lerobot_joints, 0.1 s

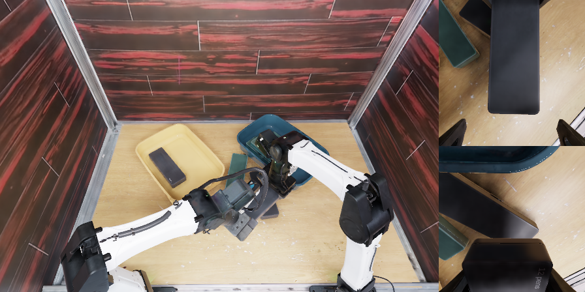R joints 31 111 95 -75 0 79, 312 -117 117, -1 0 -100, -74 -67 0, 68. L joints -59 81 65 -44 -7 -10, 200 11 163, 35 -36 -86, -73 -68 -1, 94. Camera -123 70 896, 63 0 -78, -1 -100 0
{"right_j1.pos": 30.8, "right_j2.pos": 110.6, "right_j3.pos": 95.2, "right_j4.pos": -74.6, "right_j5.pos": 0.0, "right_j6.pos": 78.5, "right_grip.pos": 72, "left_j1.pos": -59.5, "left_j2.pos": 81.4, "left_j3.pos": 65.4, "left_j4.pos": -43.7, "left_j5.pos": -6.7, "left_j6.pos": -10.1, "left_grip.pos": 99}

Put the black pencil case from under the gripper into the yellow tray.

{"right_j1.pos": 30.8, "right_j2.pos": 110.6, "right_j3.pos": 95.2, "right_j4.pos": -74.6, "right_j5.pos": 0.0, "right_j6.pos": 78.5, "right_grip.pos": 59, "left_j1.pos": -59.9, "left_j2.pos": 80.8, "left_j3.pos": 65.3, "left_j4.pos": -42.0, "left_j5.pos": -6.5, "left_j6.pos": -10.2, "left_grip.pos": 100}
